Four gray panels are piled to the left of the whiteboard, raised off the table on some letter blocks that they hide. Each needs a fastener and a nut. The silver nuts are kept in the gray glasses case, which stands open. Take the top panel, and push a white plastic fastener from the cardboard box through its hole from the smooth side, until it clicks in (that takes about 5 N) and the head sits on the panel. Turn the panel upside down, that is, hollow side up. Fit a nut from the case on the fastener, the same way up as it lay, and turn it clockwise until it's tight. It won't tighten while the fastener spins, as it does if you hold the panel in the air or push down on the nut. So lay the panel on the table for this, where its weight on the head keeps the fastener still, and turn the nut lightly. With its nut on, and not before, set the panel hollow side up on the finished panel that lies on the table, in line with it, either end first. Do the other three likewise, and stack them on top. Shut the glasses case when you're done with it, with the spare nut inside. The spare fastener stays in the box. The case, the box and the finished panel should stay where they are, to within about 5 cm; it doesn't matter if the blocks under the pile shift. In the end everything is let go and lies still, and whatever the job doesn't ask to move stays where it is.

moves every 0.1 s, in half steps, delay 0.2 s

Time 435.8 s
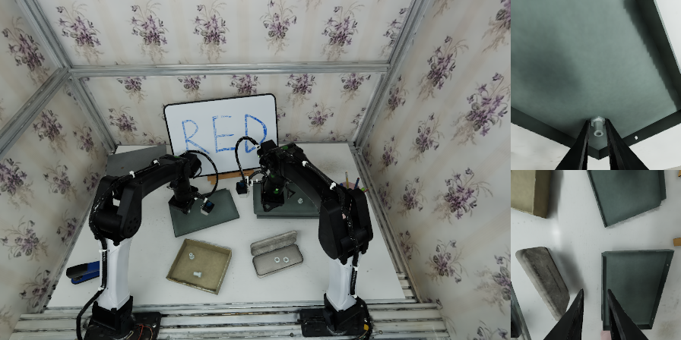C549 R506689366479598500499500600028 L433716377493600497462495408018

L507502495498512496500
L505502496498508496500
L505502496498506496500
L505502496498504496500
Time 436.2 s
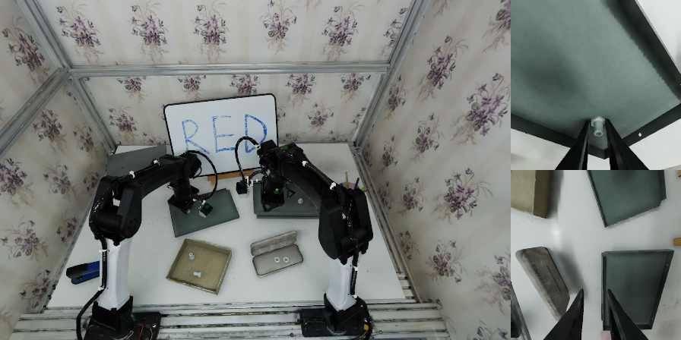C549 R506689366479598500499500600028 L433716377493600497453494412018

L505502496
L505502496
L505502496
L505502496
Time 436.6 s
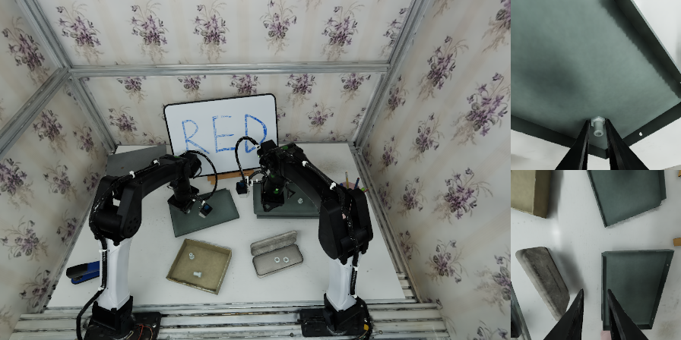C549 R506689366479598500499500600028 L433716377493600497451494413018

L505502496
L505502496
L503498497498500496517
L499494498498500496517
L503464501499500498511
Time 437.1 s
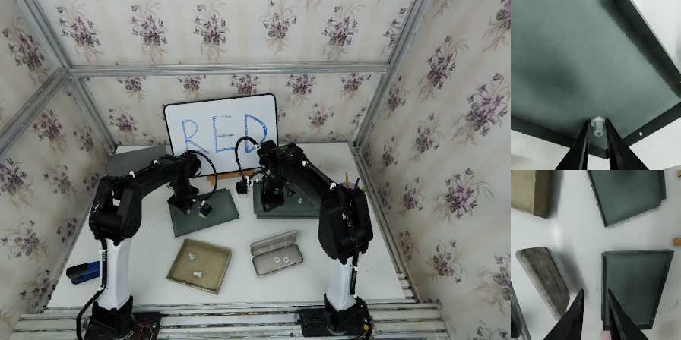C549 R506689366479598500499500600028 L433716377493600497451494413021

L509434507
L510414509
L505426507
L497448499
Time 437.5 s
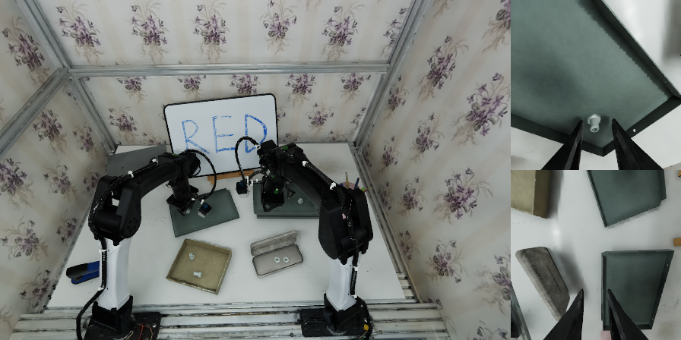C549 R506689366479598500499500600028 L434713376496600494451493413034

L492464497504452505500
L493464503509406507500
L494464507513368510500
L493466509515348511500
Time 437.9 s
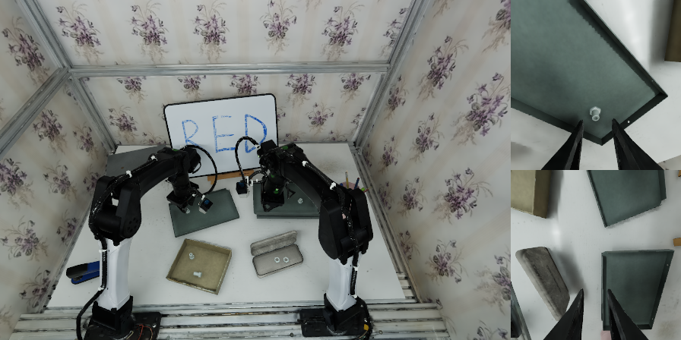C549 R506689366479598500499500600028 L435709376496600492458491409034

L493466509515338511500
L494466511515334511500
L492466512515330511500
L492466512516330513500
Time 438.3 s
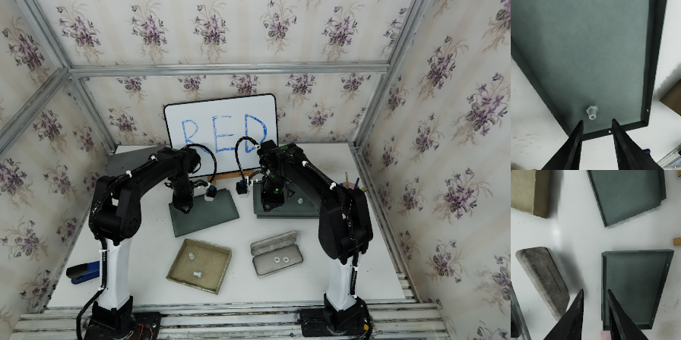C549 R506689366479598500499500600028 L435709375497600492525493403034

L492466512516328513500
L493466514518328512500
L491466515519328514500
L491466515517328514500
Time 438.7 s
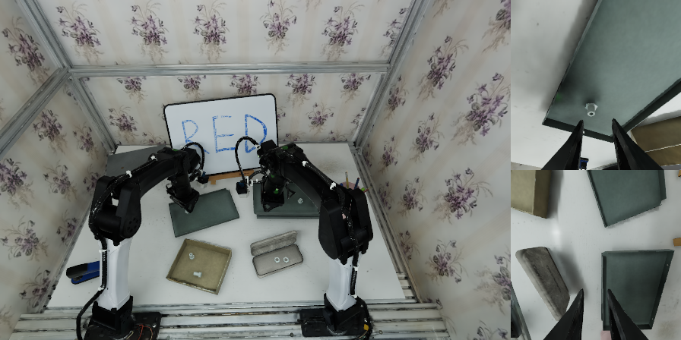C549 R506689366479598500499500600028 L435709375497600491581497442034

R469504498497494503500 L486460523525370507500
R440506497496488506500 L482456534531412502500
R413510496493484509500 L479452542539446499500
R425512502493488509500 L482452545537466499500
